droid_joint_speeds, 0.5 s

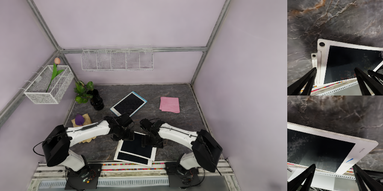R joints 49 82 48 -55 -11 51, 123 -113 50, -13 15 -98, -5 -99 -14, 90. L joints -52 91 58 -46 5 -47, 176 51 59, 1 -22 -97, -7 -97 22, 90. Camera -112 -61 874, 64 -1 -77, -2 -100 0

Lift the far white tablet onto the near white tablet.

[0.33, 0.17, 0.05, 0.15, 0.07, 0.35, 0.00, 0.08, -0.29, -0.37, 0.07, 0.02, 0.11, 0.00]
